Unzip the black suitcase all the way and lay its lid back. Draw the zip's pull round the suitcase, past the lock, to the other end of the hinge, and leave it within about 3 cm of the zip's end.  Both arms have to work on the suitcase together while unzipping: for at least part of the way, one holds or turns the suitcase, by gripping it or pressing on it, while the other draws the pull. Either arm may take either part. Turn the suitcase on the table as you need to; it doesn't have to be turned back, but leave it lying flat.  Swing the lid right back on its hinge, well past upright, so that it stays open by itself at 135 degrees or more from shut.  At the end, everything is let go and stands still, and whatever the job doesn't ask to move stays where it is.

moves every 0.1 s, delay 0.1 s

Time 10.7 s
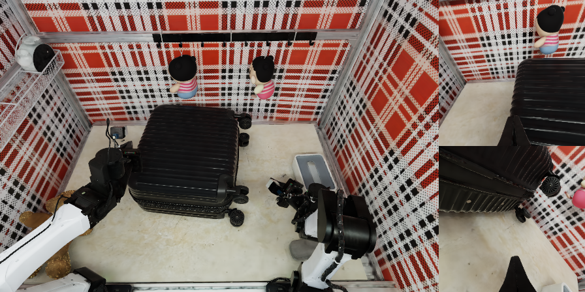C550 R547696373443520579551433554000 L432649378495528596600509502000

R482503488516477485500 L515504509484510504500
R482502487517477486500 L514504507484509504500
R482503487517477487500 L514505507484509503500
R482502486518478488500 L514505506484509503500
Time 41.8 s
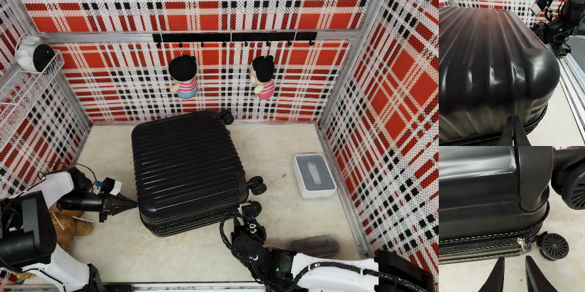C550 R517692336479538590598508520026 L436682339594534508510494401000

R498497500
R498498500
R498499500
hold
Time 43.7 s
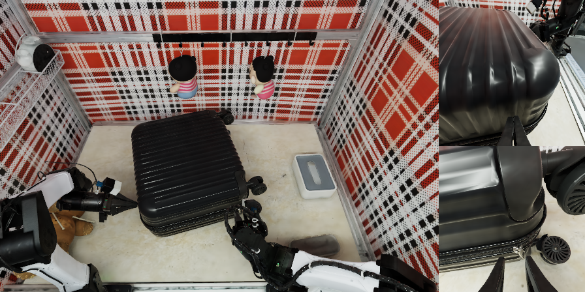C550 R517692340478540589597516517026 L436682339594534508510494401000

R496508503497496503500
R497508503498496503500
R498509503498496503500
R500510506497497503500
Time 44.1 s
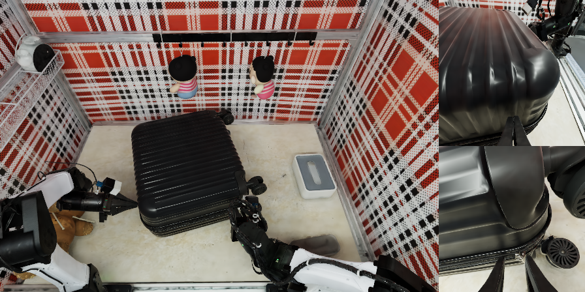C550 R517693342474542587596522519026 L436682339594534508510494401000

R500511505497497502500
R499509502498497501500
R498507500
R499507500
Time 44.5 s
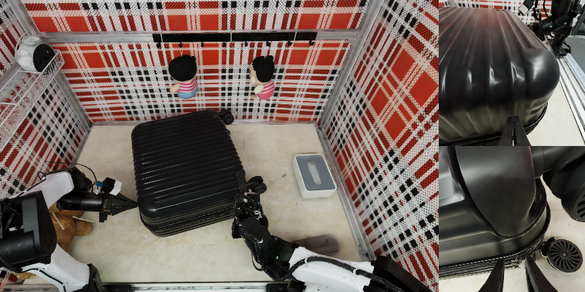C550 R517694344473543586595524518026 L436682339594534508510494401000

R499507500
R499507500
R499506500
R499506500
R499506500
R499507500500498500495
R499507500500498500495
R500507500500498500495
R500506500500498499495
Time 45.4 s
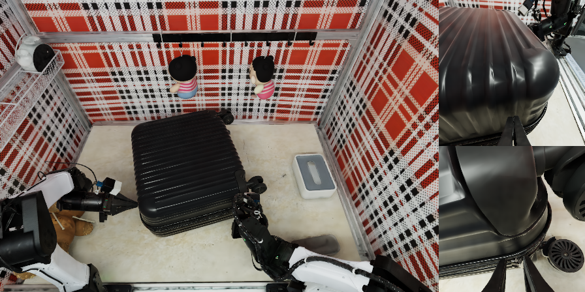C550 R517694344473543586595524518021 L436682339594534508510494401000

R500506500500498499495
R500505499500498499495
R500505499500498499495
R499505499500498500495
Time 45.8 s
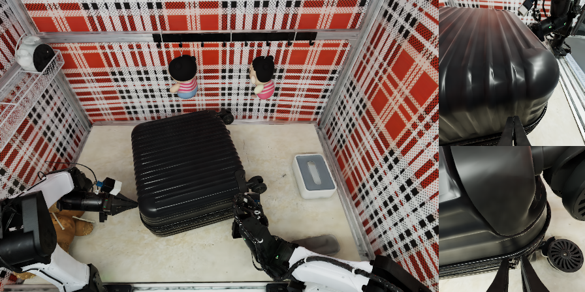C550 R517695344473543586595524518014 L436682339594534508510494401000

R499505499500498500495
R498504499500498500495
R499503499500499500495
R499503499499499500495
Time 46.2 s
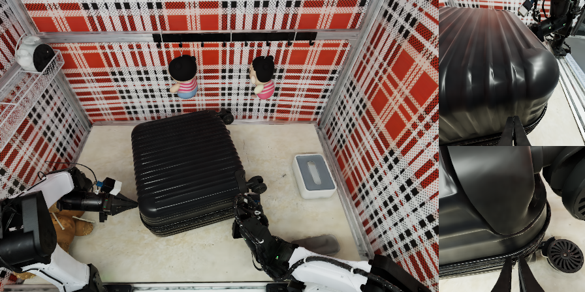C550 R517695344472542586595524519010 L436682339594534508510494401000

R499503499499499500495
R499503499499499500509
R499503499
R499503499
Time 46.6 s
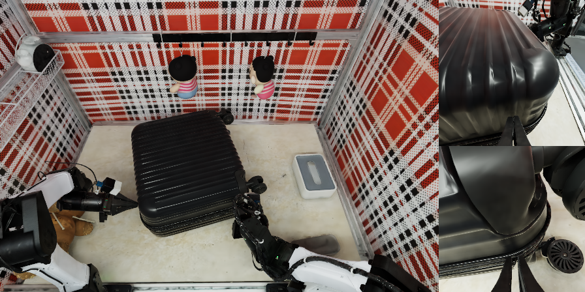C550 R517695344472542586595524519010 L436682339594534508510494401000

R499503499
R499503499
R499503499
R499503499
R499503499
R492503496502500499500
R485503494504500497500
R477501492508499494500
R472501492508498492500
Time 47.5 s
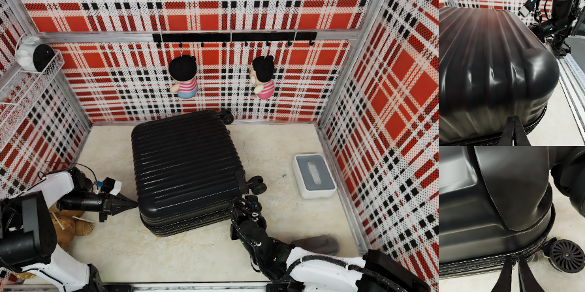C550 R514695343473539588596520520010 L436682339594534508510494401000

R468501491508497489500
R466501491507496487500
R466502490504495487500
R466502490503495488500
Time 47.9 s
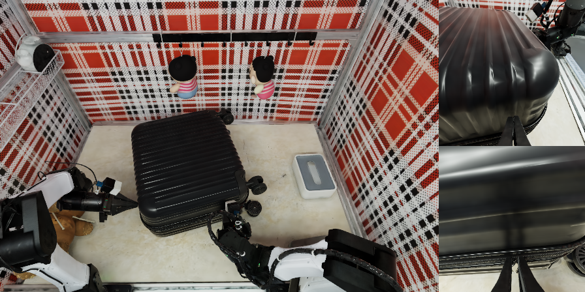C550 R502695339472535590596508527010 L436682339594534508510494401000

R464502490501496491500
R462501489501497493500
R462501488500498495500
R463500488500499497500
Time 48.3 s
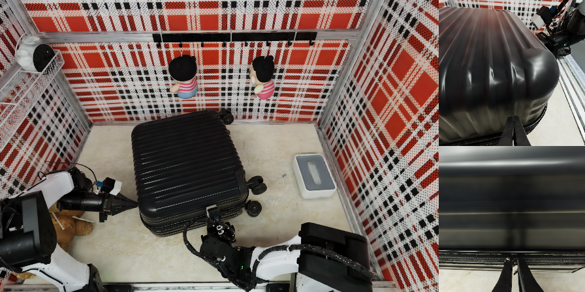C550 R490696336470536589595500532009 L436682339594534508510494401000

R463500487
R462500487
R462500487499502499500
R462500488499503499500
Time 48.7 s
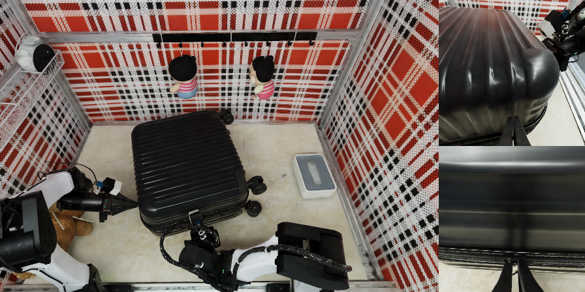C550 R478696333470536588595500533009 L436682339594534508510494401000

R463501488500504499500
R465501488501506500500
R466501488503507500500
R467500488505509499500
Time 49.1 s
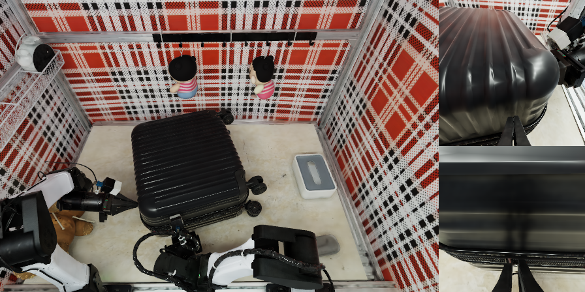C550 R465696329472536589595501530009 L436682339594533508510494401000

R472499488508509499500
R477499489509510498500
R483499491510510498500
R485499492511510497500
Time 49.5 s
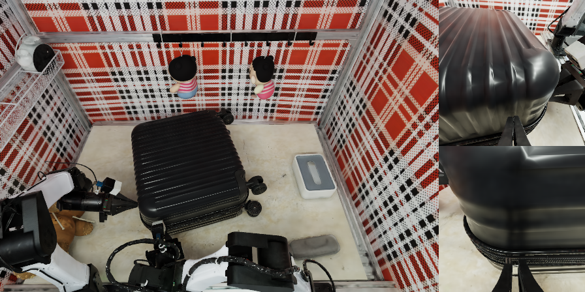C550 R454696327478530593597500523009 L436682339594533508510494401000

R492499494509507497500
R491499495509506497500
R488499495507504498500
R485499495508504498500
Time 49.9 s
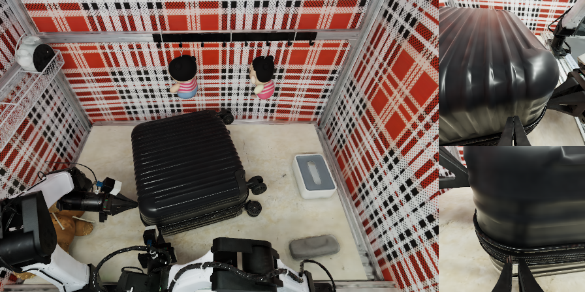C550 R452696326487521597599497514009 L436682339594533508510494401000

R487499495505502499500
R486498495503501500500
R483498496502500501500
R480498496502501501500
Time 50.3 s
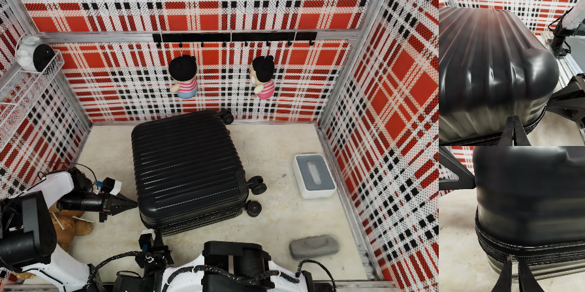C550 R451696326492514599599493509010 L436682339594533508510494401000

R478498497502500502500
R476498497501500504500
R483499497
R491500495
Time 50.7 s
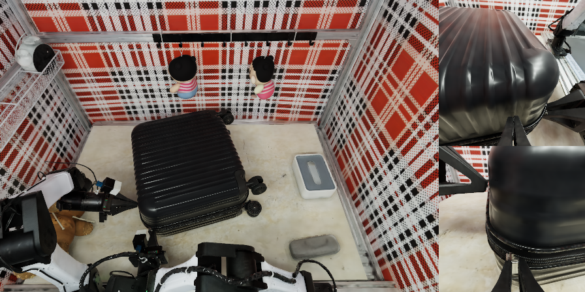C550 R446696327493513599600497508010 L436682339594534508511494401000

R495500494
R496500494
R496500494
R496500494
R496500494
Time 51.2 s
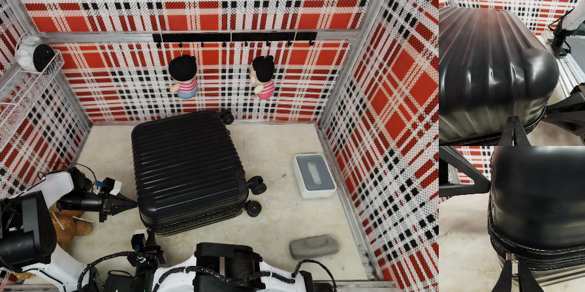C550 R446696327493512599600497507009 L436682339594534508511494401000

R497500494
R498500494
R498500494
R498500494
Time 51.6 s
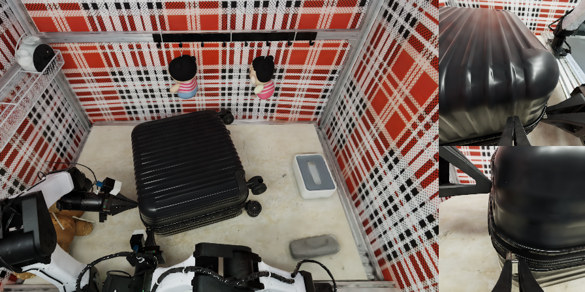C550 R445696327494512599600496507009 L436682339594534508511494401000

R500501491499498499514
R501502488499499499510
R503502484499500499505
R508502488
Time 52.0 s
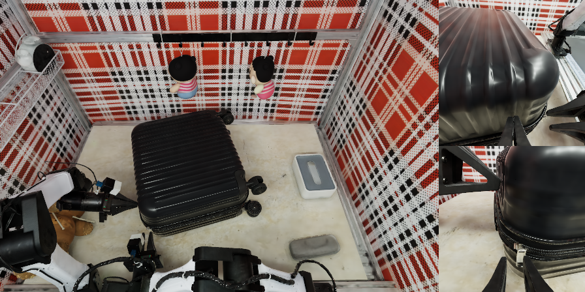C550 R442696321489514598599498511020 L436682339594534508511494401000

R514503491500504496500
R519502490499504494500
R536488493494503489500
R552473496489502484500
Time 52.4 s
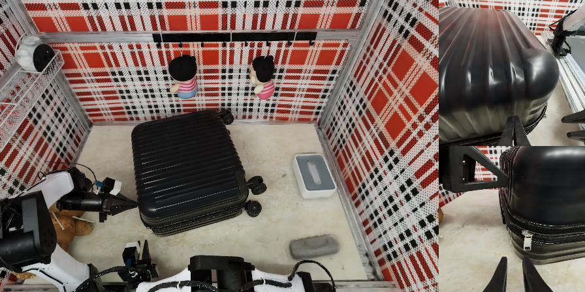C550 R442696315489517598599500511020 L436682339594534508511494401000

R565457503485502483500
R569440508482503487500
R552452509487503492500
R551459513485503494500
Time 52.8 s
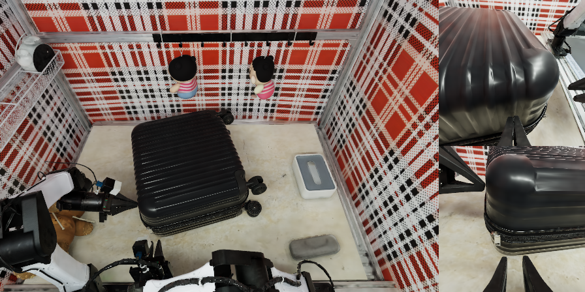C550 R457681314490534593599493513020 L436682339594534508511494401000

R555468517482502492500
R563465524477502494500
R563454531476501500500
R561455536477499505500
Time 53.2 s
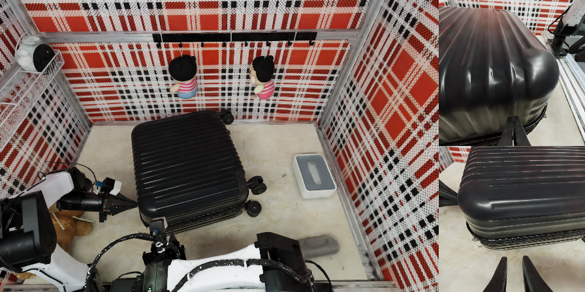C550 R470669318490553584599498512020 L436682339594534508511494401000

R559465538478496506500
R550480536483493504500
R539488533487491505500
R531492530491489505500
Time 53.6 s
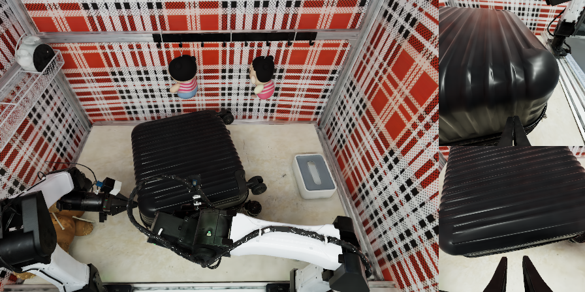C550 R487657331484567573599511512020 L436682339594534508511494401000

R520496521494491504500
R521495522498490505500
R524495525500490506500
R531494531501490507500
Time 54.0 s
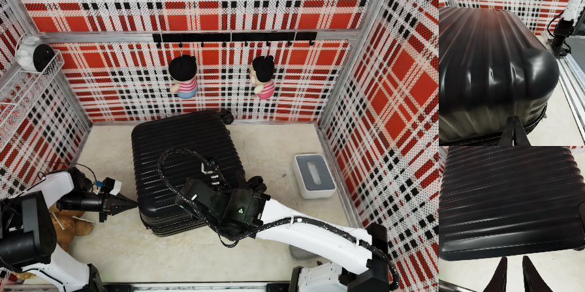C550 R493656338475571566597517520020 L436682339594534508511494401000

R524491526503492507500
R522491523506490507500
R523496522508489506500
R531497529509490505500
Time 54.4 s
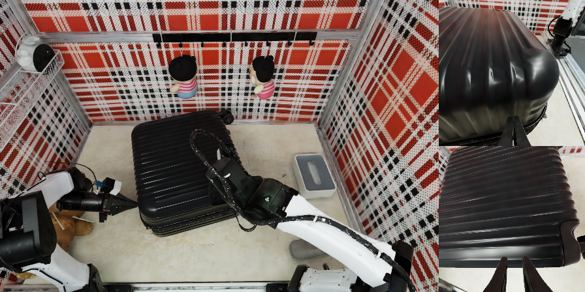C550 R502655347466568565594522525020 L436682339594534508511494401000

R524493523509492505500
R522492521512490504500
R525495520514488503500
R535498523515489502500
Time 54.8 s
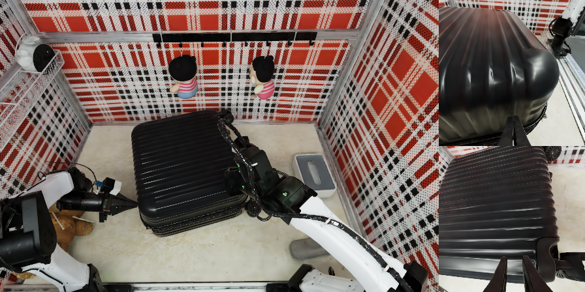C550 R511655354460563567592523532020 L436682339594534508511494401000

R527494518514491502500
R524494514515489501500
R526497513516488500500
R537502515517490498500
